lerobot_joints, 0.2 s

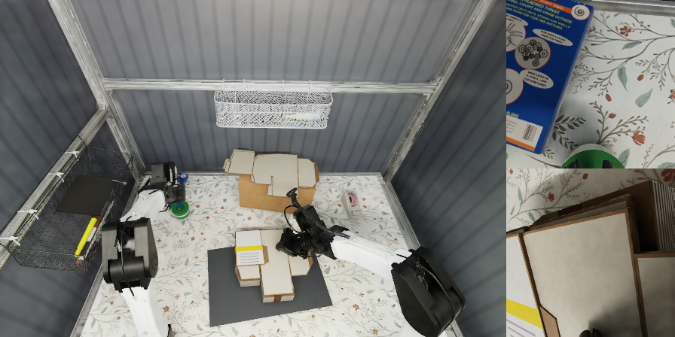R joints 34 103 64 -16 -19 51, 329 -9 85, 24 58 -78, -10 -78 -61, 0. L joints 10 115 86 -23 3 1, 518 390 113, 61 6 -79, 12 -99 2, 13. Camera -84 62 902, 69 3 -72, 4 -100 0
{"right_j1.pos": 33.8, "right_j2.pos": 103.5, "right_j3.pos": 63.8, "right_j4.pos": -16.0, "right_j5.pos": -18.8, "right_j6.pos": 50.9, "right_grip.pos": 0, "left_j1.pos": 10.4, "left_j2.pos": 114.6, "left_j3.pos": 86.0, "left_j4.pos": -23.2, "left_j5.pos": 3.0, "left_j6.pos": 1.3, "left_grip.pos": 14}

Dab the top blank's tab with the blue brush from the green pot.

{"right_j1.pos": 33.9, "right_j2.pos": 104.2, "right_j3.pos": 64.0, "right_j4.pos": -17.1, "right_j5.pos": -18.3, "right_j6.pos": 51.4, "right_grip.pos": 0, "left_j1.pos": 10.3, "left_j2.pos": 113.9, "left_j3.pos": 85.8, "left_j4.pos": -23.2, "left_j5.pos": 2.9, "left_j6.pos": 1.4, "left_grip.pos": 0}
